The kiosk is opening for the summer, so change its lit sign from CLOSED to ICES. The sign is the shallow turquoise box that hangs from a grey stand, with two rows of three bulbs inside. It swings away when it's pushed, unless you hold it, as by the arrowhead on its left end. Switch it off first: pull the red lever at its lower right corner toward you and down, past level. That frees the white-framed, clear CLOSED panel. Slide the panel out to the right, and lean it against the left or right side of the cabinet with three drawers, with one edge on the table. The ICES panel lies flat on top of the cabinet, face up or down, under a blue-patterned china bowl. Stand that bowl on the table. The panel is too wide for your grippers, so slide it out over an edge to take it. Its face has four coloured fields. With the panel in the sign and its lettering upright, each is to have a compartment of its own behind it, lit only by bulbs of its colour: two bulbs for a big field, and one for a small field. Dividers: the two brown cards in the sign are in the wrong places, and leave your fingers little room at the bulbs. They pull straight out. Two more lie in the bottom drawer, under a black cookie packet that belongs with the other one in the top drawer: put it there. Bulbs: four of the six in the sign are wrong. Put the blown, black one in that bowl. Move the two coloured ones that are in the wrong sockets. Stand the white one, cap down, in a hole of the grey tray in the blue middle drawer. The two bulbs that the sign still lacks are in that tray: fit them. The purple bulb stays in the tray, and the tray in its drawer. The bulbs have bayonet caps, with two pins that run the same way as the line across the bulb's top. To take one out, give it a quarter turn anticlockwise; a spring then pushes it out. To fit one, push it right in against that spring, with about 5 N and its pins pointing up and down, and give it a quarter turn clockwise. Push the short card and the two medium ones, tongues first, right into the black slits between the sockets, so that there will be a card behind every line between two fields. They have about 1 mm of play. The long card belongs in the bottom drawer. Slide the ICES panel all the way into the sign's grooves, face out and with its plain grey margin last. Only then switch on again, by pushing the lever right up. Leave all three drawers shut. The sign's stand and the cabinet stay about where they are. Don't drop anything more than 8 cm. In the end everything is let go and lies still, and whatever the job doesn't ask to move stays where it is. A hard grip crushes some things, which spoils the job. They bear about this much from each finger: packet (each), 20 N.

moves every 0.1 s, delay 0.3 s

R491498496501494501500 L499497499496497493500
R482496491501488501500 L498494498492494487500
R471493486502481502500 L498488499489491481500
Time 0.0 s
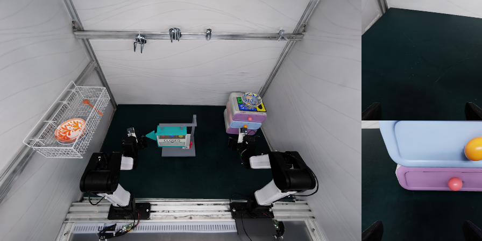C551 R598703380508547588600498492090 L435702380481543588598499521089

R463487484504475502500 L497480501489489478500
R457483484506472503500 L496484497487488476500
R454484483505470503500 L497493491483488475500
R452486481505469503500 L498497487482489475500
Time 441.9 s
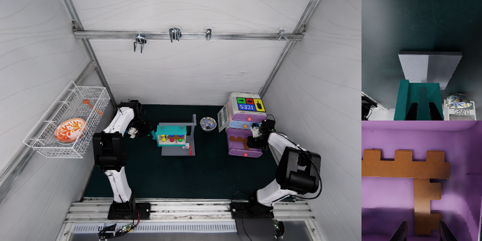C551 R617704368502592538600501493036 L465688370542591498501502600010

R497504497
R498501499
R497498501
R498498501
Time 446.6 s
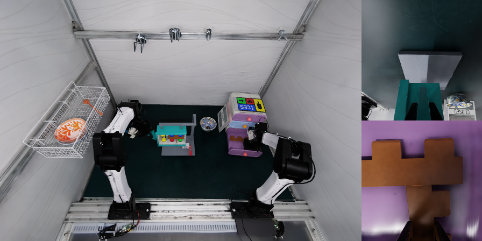C551 R617717370504595532599500487025 L465688370542591498501502600010

R500503495
R500502496
R499502497
R500501497
R500502497
R500501497
R500501497
R500501497
R500501498
R500501498
R500501498
R500501498
R500501498
R501496498
R502490498
R502485498
R503481499
R503477501
R504472503
R504466505504500500500
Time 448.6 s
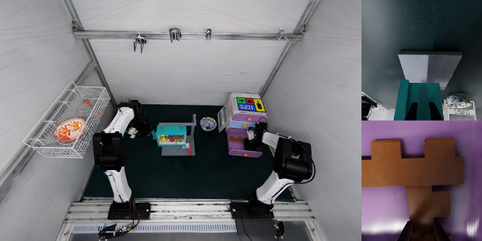C551 R616717369504596529599500487025 L465688370542591498501502600010

R505462506505501499500
R505458508506501499500
R505456508507501499500
R504454512510500500505
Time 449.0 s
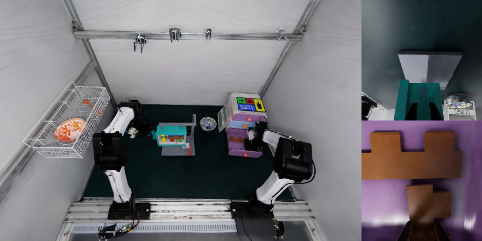C551 R617715367503597524599499489025 L465688370542591498501502600010

R504452519513500500500
R503452522515500499505
R500500500500500500505
R500500500
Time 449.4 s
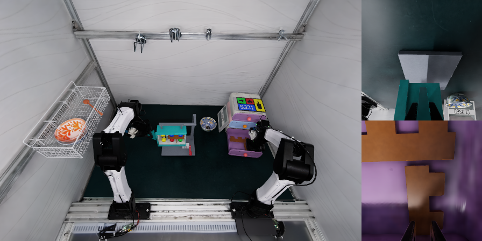C551 R617712362504599516599499487018 L465688370542591498501502600010

R500500503501500500505
R500494508505500501500
R499493508505500501505
R499493508505500501505
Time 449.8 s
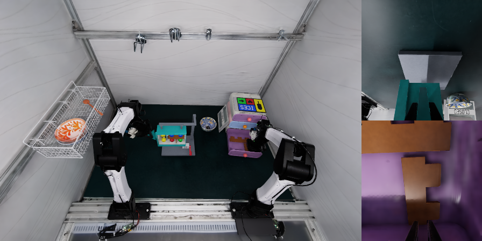C551 R618711361504599512599497487011 L465688370542591498501502600010

R499493508505500501500
R500492508505500500505
R500493507504500500500
R500493507504500500505
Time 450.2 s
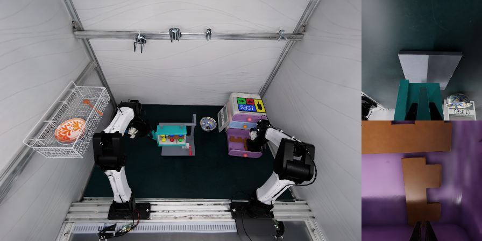C551 R617711361504599513599498487006 L465688370542591498501502600010

R501493507504500500505
R501493506504500500500
R501493506504500499505
R501494505503500499500
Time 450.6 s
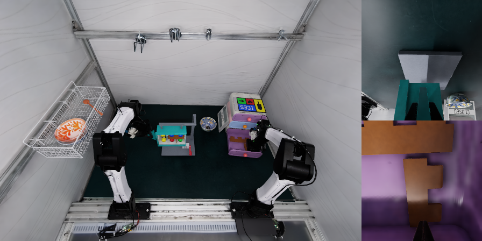C551 R617711361503599513599499487001 L465688370542591498501502600010

R501495504
R500496503
R500496503
R501495506504499500514
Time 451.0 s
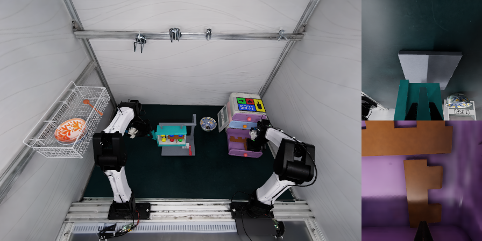C551 R617711361503599514599498487000 L465688370542591498501502600010

R501495510506499500513
R501495510506499500509
R501496512507498500513
R502496514508498500513
R502496513507498500507
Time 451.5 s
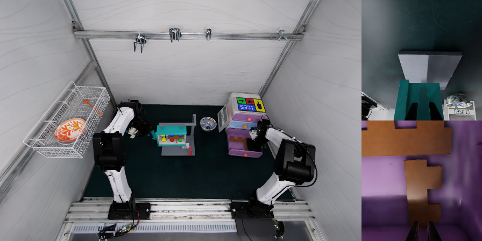C551 R617710362504599515599498487013 L465688370542591498501502600010

R501496514508498500513
R500496515509497501513
R500496515509497501507
R499498512507498501500
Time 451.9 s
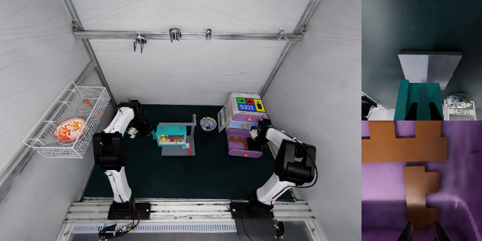C551 R618709363505598518599498488028 L465688370542591498501502600010

R498500509505498501500
R497501507504498502500
R497501506504498502500
R497501506504499502500
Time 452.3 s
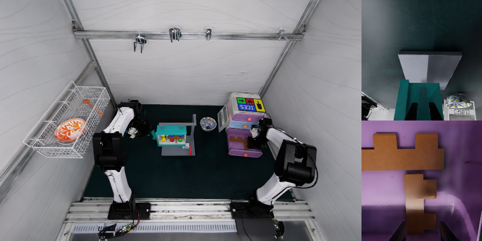C551 R619708365505597522599497489037 L465688370542591498501502600010

R498500505503499501500
R499499504
R500499503
hold
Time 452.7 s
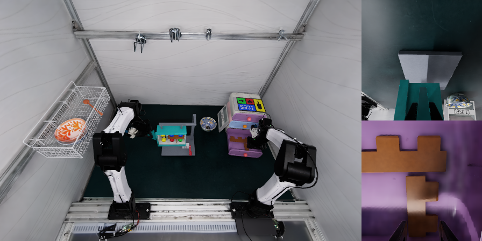C551 R618709366504597524599498490037 L465688370542591498501502600010

hold
hold
hold
R499506498
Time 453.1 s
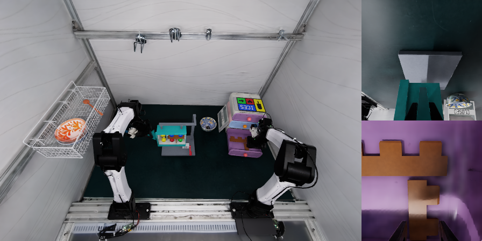C551 R618708367504597526600499490037 L465688370542591498501502600010

R497512498498500500500
R497511498
R497513500
R498516500497500500500
R497518498496500501500
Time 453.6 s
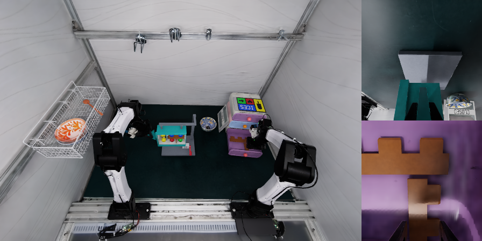C551 R618710366503597525600499490037 L465688370542591498501502600010

R497516499496500501500
R497515498496500501500
R497514498496500501500
R497516498496500501500
